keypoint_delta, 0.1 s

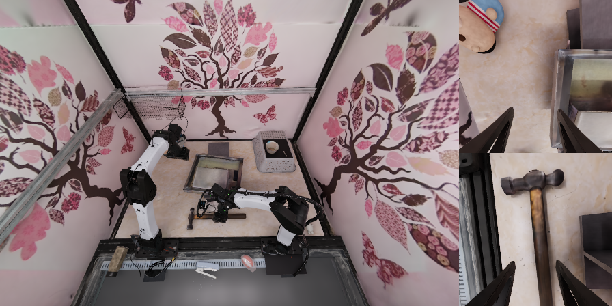R -79 838 278, -40 91 -7, 5 10 99, 63. L -291 718 572, 4 96 26, 99 0 -15, 68. Camera 899, -1 76 65, 100 1 0

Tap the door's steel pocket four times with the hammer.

R493490505485499517475485509 L500500500504500499496500501
